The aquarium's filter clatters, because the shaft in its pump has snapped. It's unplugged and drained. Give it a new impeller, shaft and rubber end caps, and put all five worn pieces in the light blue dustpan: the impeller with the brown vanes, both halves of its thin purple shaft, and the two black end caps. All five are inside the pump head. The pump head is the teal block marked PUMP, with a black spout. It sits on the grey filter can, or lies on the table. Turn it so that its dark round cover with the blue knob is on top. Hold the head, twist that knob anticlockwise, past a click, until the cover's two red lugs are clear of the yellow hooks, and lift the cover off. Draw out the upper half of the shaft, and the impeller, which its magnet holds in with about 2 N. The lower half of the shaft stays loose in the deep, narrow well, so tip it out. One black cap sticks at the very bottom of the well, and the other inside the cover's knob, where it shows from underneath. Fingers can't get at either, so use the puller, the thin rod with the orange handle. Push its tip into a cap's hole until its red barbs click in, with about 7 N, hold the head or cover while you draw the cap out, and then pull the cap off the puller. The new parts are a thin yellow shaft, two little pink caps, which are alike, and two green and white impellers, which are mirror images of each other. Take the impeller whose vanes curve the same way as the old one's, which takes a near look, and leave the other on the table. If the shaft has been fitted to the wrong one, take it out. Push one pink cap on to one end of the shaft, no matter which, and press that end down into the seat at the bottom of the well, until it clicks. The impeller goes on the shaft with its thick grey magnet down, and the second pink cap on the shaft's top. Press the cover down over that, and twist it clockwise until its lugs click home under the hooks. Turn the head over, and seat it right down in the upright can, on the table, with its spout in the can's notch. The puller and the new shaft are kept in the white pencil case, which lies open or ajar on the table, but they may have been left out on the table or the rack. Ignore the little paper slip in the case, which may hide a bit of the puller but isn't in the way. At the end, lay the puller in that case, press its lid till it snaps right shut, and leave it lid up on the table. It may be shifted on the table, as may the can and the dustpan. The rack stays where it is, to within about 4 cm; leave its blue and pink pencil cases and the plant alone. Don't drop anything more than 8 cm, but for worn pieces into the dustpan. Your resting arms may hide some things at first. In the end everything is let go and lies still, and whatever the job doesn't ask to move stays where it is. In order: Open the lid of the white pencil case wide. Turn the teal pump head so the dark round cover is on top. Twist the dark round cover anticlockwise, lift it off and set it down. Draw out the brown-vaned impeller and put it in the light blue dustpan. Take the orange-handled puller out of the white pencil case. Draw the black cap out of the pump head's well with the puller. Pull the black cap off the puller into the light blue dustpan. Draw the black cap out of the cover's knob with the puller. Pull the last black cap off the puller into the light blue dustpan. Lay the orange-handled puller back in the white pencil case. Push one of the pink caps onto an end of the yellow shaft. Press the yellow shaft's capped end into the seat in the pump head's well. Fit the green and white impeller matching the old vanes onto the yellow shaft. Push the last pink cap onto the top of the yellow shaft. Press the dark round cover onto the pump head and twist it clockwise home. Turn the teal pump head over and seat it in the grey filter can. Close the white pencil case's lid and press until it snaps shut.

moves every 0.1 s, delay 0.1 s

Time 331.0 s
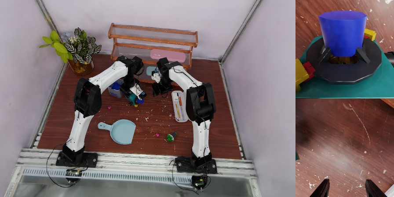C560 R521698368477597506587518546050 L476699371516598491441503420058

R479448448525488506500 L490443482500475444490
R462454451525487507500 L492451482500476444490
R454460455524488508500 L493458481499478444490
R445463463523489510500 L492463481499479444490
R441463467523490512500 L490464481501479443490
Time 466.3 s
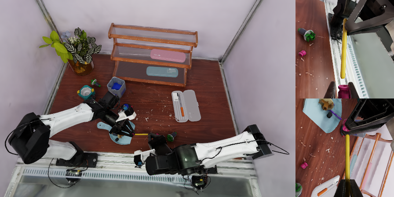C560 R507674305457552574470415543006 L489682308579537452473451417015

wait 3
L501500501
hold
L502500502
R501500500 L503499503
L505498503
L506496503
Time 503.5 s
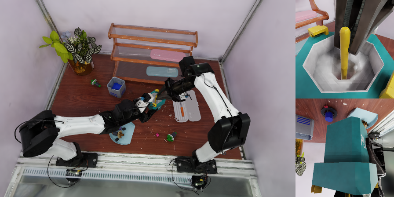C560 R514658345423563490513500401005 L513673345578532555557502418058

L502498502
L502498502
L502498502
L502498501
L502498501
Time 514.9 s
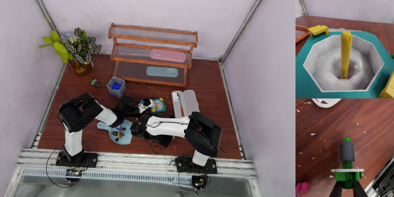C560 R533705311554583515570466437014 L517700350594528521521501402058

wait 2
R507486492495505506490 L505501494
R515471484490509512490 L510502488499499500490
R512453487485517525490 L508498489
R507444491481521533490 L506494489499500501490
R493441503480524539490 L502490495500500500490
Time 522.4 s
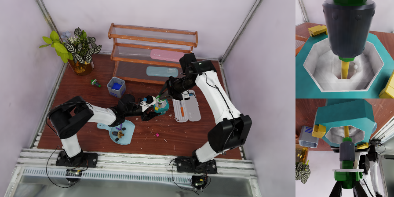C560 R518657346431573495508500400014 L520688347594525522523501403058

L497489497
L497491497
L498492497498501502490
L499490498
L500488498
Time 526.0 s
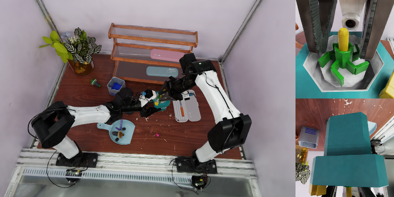C560 R518658346432573494508499400029 L520674346594525521522500402058

R502481495498499499500 L500499502502500498490
R502472494500499499500 L499499502503500498490
R502472495507493499500 L495511505503499498490
R502478494512488498500 L490526508502498500490
R503497491520478496500 L482549513499496502490
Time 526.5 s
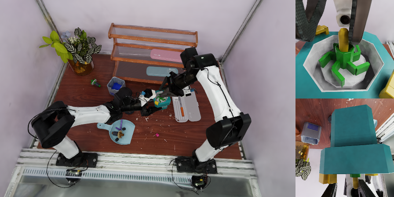C560 R518650347433574496511504401029 L520670346596517521520505402058

R503511490527471494500 L478568517497495505490
R501524485533464493500 L476575516494494507490
R501529483537460493500 L478570512494494508490
R502527484541458493506 L483552507495496506490
R502525487543458494506 L486540504495497505490
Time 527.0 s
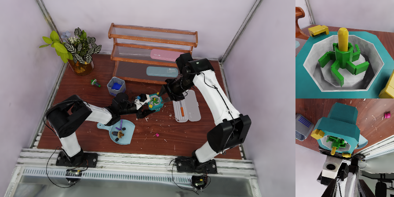C560 R519661341444582493550527418031 L513692352594524526526503403058

R501526489543458494500 L490528502496498504490
R500527491542458494500 L491524500496498504490
R499526492542458494500 L493523498495498504490
R498526494543458494500 L493524498494498505490
R497525494543458495500 L492526497494498506490
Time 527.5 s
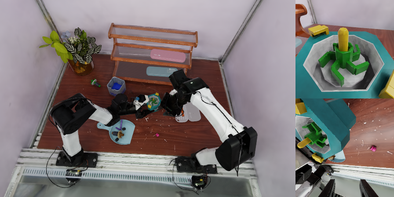C560 R520678331455589503587544476034 L512692353594522526526505404058

R497524495543458495500 L492527497493498506490
R496523496543459496500 L493524498494498506490
R495523497543459496500 L495517500495498504490
R494522497543459496500 L496509501497498502490
R492521497542459496500 L497504502
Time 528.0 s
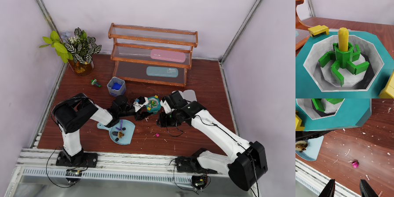C560 R521692323459590517588534533034 L511698352593527526526502404058

R492520496540461497500 L498503501
R492519495537464498500 L499502501
R493515496531470499500
R492511497526475500500
R492504499519483502500
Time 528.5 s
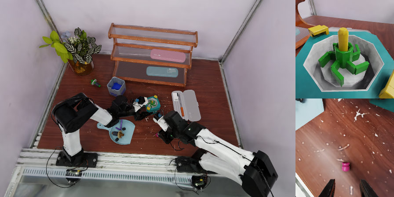C560 R522705316458586528566508575034 L510699353592528527528501404058

R493502499513488503500
R493496502509493504500
R493493503507496504500
R492492504506498505500
R493492503505498505500
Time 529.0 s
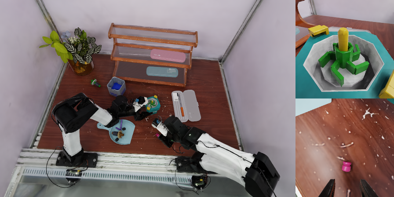C560 R522707316457585530559501581034 L510699353592528527528501404058

R493492503504498505500
R494493502504498504500
R494494502503499504500
R496497501502499503500
R498498501
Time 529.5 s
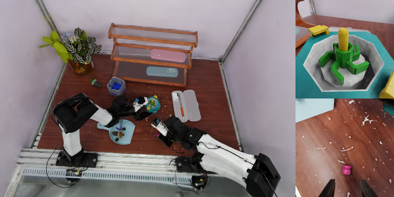C560 R521706316454582533558500582034 L510699353592528527528501404058

hold
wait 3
R499501503500505501500
R498501507501510502500
R496507508501515503500
R496514507501518502500
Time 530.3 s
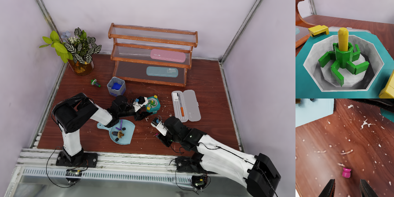C560 R520706317453581536561500580034 L510699353592528527528501404058

R496518505500516501500
R496517506500513501500
R496513508501509502500
R496512507502505502500
R497511506502503501500
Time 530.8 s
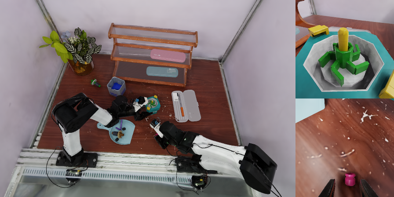C560 R518713317457582539568501573034 L510699353592528527528501404058

R497512505
R499511504501502499500
R502510503500502498500
R502506502
R504506501500502498500
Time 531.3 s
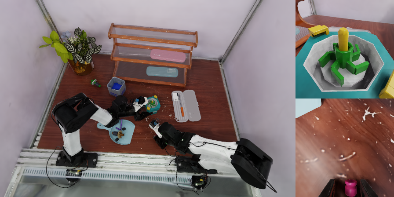C560 R517716318457581540569501573034 L510699353592528527528501404058

R505506500499502498466
R506507500499502497466
R506507499499502497484
R506506499499502497486
R506506499499502497486
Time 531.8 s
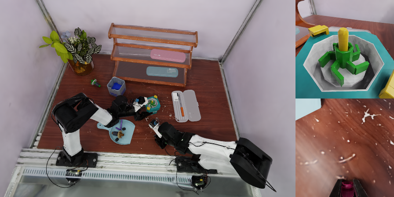C560 R517716318456580540569501573014 L510699353592528527528501404058

R506506498499502497486
R510505496498501495490
R513503493496501493490
R513494494496501493490
R511484495497501494490
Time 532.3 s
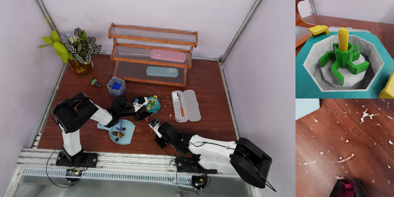C560 R519716317460583540570500572014 L510699353592528527528501404058

R505479497499500497490
R495474503501500502490
R491477505502500504490
R491482505502500504490
R491484504502499504490
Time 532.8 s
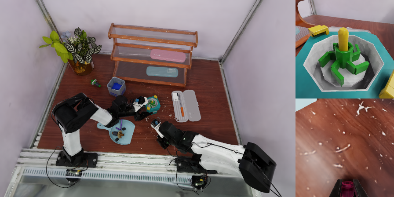C560 R521714316463585538570499571014 L510699353592528527528501404058

R491484505503499505490
R490483505503499505490
R489483506503499506490
R490486505502499505490
R493491503502499503490
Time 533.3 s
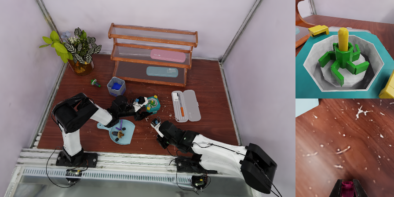C560 R520711317461583540570499571014 L510699353592528527528501404058

R496496501
R498498501
R498498501
R498498501
R498498501
R499499501
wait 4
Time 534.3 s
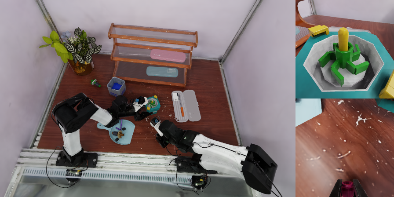C560 R519710318459582540570499571014 L510699353592528527528501404058

hold
hold
R504494495486508499490
R508487491473516499490 L500501499500500501490
R505470497462526501490 L500498499
R505463498456532502490 L500495499499500501490
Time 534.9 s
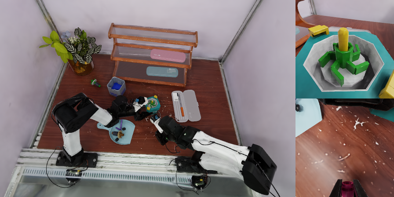C560 R517702321460585534578512562014 L510699352592528527528501404058

R503463499452534502490 L500491500
R502464497451534503490 L501486500501500500490
R502468496450534503490 L502483501
R501470496450534504490 L502481502503500497490
R499473497449535504490 L502483502503500497490
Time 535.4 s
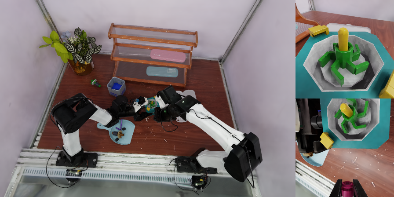C560 R514682332457590510590542511014 L509700352591531526528499404058

R497474498449535505490 L502485502503500498490
R496477499449535505490 L502485502503500498490
R495478500449535506490 L502485502503500498490
R493481503449535506490 L502486502503500498490
R492483505449535507490 L502489502
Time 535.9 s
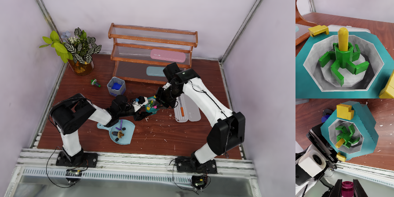C560 R512671342445582489576544452014 L509697352592529527528500404058

R491487507449535508490 L502495502
R490489509450535508490 L502498502
R491495511453533508490 L502499501
R491499513456531508490
R494509508466522506490
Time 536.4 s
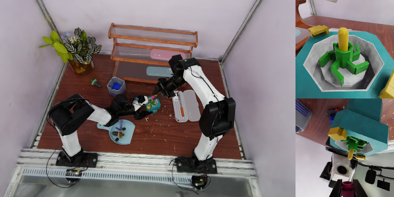C560 R509667353426565480539517410014 L510696352592529527528501404058

R496517504477514504490
R498520496484507501490
R500521491486503500490
R500515491488502500490
R500512491489501500490
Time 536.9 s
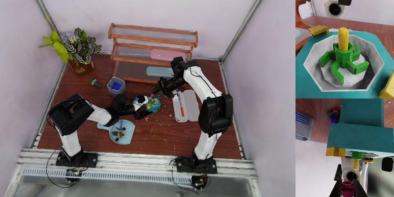C560 R509671354423561481532510406014 L510696352592528527528501404058

R501511491489501499490
R501510491489501499490
R501510491489501499490
R501510491489501499490
R501509491490501499490
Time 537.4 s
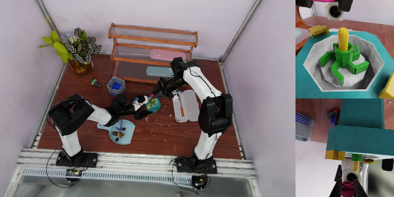C560 R509672354423560479532508405014 L510696353592528527528501404058

R502505492492500499490
R501501494495500500490
R501499497
hold
hold
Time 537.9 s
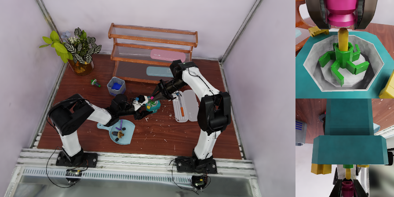C560 R509673352423559475531500405014 L510696353592528527528501404058

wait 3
R500500501
R500500500500500500490 L500500500
L500498500
L501497499
L501496499
L500494499
L500492500
L500490499
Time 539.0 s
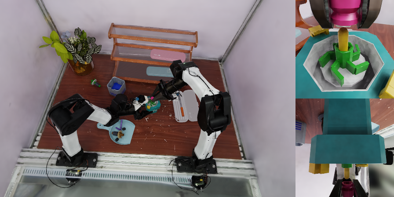C560 R509673352423559475531500405014 L510696353592529527528501404058

L500487500
L500487500
R502504500499500498490 L501486500501500498490
R503506501500500497490 L501486500502500497490
R505511501500500495490 L502479501505501495490
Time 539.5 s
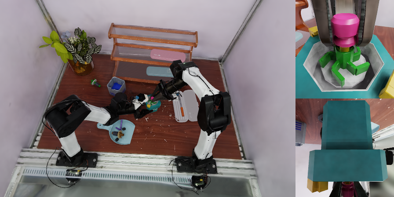C560 R509674352423559475531499405014 L510693353592528527528501404058

R506515501500500493490 L504469502508501492490
R507516501499500492490 L506462503510501490490
R507518501499500492490 L507454504512502488490
R506516500499500493490 L507455504512501489490
R504513500499500495490 L507456504511501489490
R502507499499500497490 L505464503509501491490
R500502499499500499490 L504472503506501494490
R500501499500500499490 L502483501503500496490
R500500500 L500494500500500499490
L500496499
L499498499500500500490
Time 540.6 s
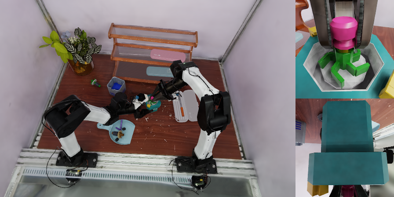C560 R509673352423558475531499405014 L510692353592528528528501404058

L500498499
L499498499
L499498499
L499498499
L500497499
L500497499
L499497499
L500497500
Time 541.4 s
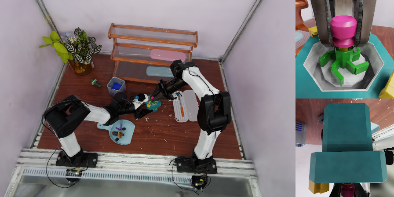C560 R509674352423559475530499405014 L510692353592529527528501404058

L500497500
L500497500
L500498500
L500498500
L500498500
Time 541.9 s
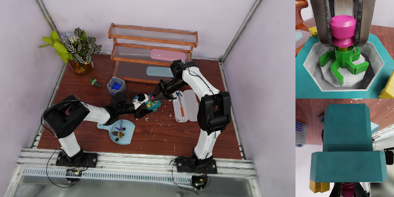C560 R509674352423559475530499405015 L510692353592529527528501404058

L500498500
L500498500
L500498500
L500498500
L500498500
L500498500
L500498500
L500498500
L500498500
R500500500500500501519
R500500500500500501519
R500500499500500501517
L500502499
L500502499
L500502499
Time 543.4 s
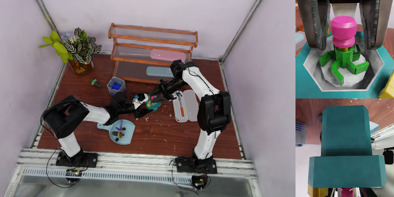C560 R509673352423559475530499405032 L510691353592528528529502404058

L500502499
L501502498
L501502498
R501496498499500500500 L501501499
R502491496498500499500
R502480495499499499500 L500501497
R502470495 L499501496499502500490
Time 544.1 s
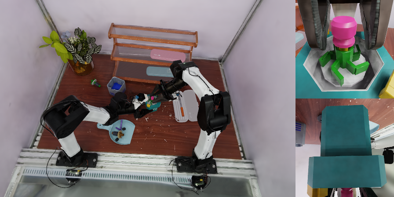C560 R509673351423558474530497405032 L510691353592527528528502404058

R502468501509493499500 L493502486498504501490
R502473505516487499500 L485504476497506503490
R501490513528478498500 L474503462496509504490
R499506518536471498500 L467503453495512505490
R495517520540467497517 L460506447492513507490
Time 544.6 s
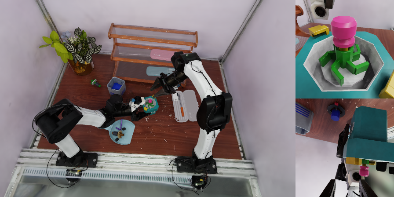C560 R509665356427565477544519412032 L504686343595524520520504402058

R492518522543466497517 L457512444490513508490
R488516524546465498510 L455516440488513509490
R485515527549465499500 L455520438486514511490
R482516527550465499500 L455519439486514511490
R479518526550466499500 L456518440485513510490
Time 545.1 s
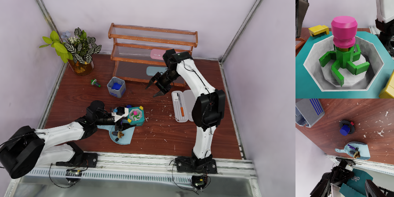C560 R505672361438577485574550455049 L488679324597523507506507400058

R477519522550466499500 L462519447486511509490
R474513521551467500500 L467520454485510509490
R471504521554467502500 L477521469486506508490
R467499521556467503500 L484519480487503508490
R464499519556467503500 L491518486487502507490
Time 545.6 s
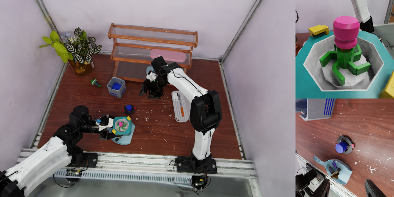C560 R496687362446584502582552522049 L476675312598522501498513401058

R460500518556467503500 L494518490487502506490
R457500516556467504500 L496518493486501506490
R454499515556468505500 L497516494487501506490
R452499510554469505500 L497516494487501506490
R450499506553469506500 L497516494488501505490
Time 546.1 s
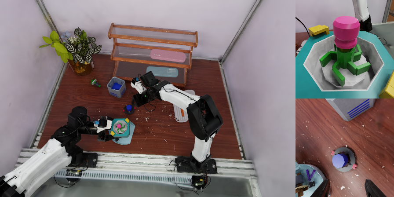C560 R485699359444581518564528571049 L476676311597524500497511401058

R458500501541475505500 L497513495489500505490
R467502498530481504500 L498509496492500503490
R477496505520490504500 L498506496494500503490
R484494509513495504500 L499503497496500502490
R489492510509498504500
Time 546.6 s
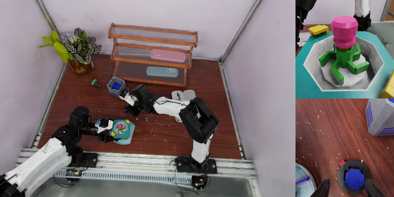C560 R476704355439575527544504590049 L475680310596528497497502400058

R491491509507499504500
R492493508506499503500 L501497501
R493494507505500503500 L501498501
R493494506504500503500
R495496504503500502500
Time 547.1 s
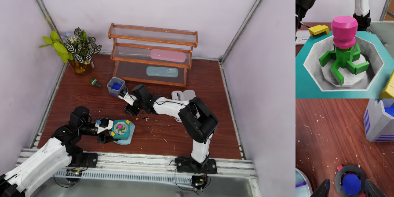C560 R475703357437572530544500590049 L475679310596528497496501400058

R497497502
R498499500
hold
hold
hold
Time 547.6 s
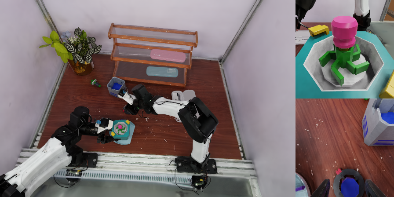C560 R474702357436570531543499590049 L475679310596528497497501400058

hold
hold
hold
hold
hold
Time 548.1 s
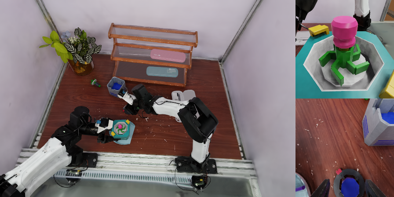C560 R474702357436570531543499590049 L475679310596528497497502400058

R501501502500503501500 L499499500
R502503504500505501500 L499498499499500500490
R503508505501507502500 L499495499
R505513504500508502500 L500493499
R505519502500507501500 L500493499
R503521502500505501500 L500497499
R501518501499503501500 L499500498
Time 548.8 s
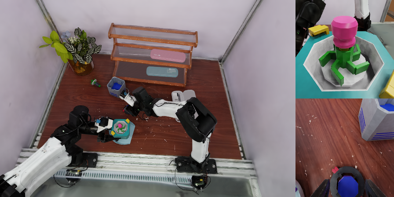C560 R476708358439571536549499587049 L475677311596527498497503400058

R501515500499502500500 L499502497
R500507501 L499501497
L499501498
R500500500500502501460 L499501498
R500500500500502501460
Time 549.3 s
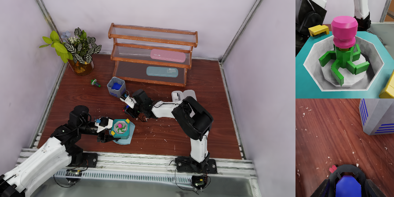C560 R476712358439571536550499587031 L475677310596528497497501400058

R501500500500501501468
R501500500499501501471
R501500500499501500471
R501500499499500500471
R503498497498500499490
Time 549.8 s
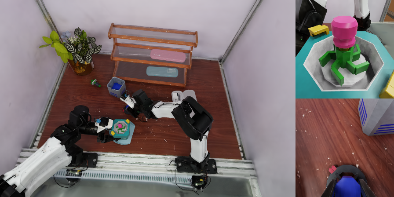C560 R476712358439571536551499586029 L475678310596528497497501400058

R505496495497500497490
R507484491496497496490
R508473486495495495490
R508452478495489495490
R504433473497484498490
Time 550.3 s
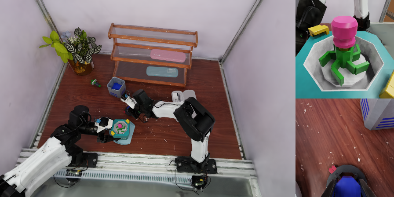C560 R478709354442576531549502587029 L475677310596528497496500400058

R502417468499479500490
R503414462499475501490
R505418455497472500490
R507423449496470499490
R510427443496468498490
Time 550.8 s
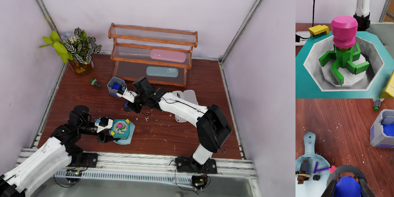C560 R477678346434574517526501596029 L475677310596528497496500400058

R512427438496466499490
R514429432496461500490
R516430428497458501490
R515441422498454502490
R512455419498451502490
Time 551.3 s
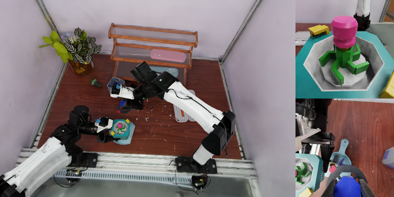C560 R476649327430571490484497599029 L475677310596528497496500400058

R506485431498458501490
R501503446498466501490
R500514466497480500490
R496517481497489500490
R498518486496494499490
